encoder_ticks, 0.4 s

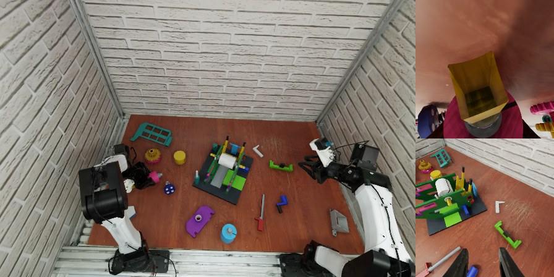R joints -20 65 59 -46 -47 -43, 304 -283 251, 64 54 -55, 65 -76 0, 37. L joints 19 103 56 -37 28 -102, 324 331 29, 23 -41 -88, 87 50 0, 53. Camera -111 93 905, 61 -2 -79, 2 -100 4
1824,2790,2719,1529,1514,1554,37,2263,3222,2690,1626,2364,882,53

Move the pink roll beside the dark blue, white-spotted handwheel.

1824,2790,2719,1529,1514,1554,37,2263,3223,2691,1640,2362,884,41
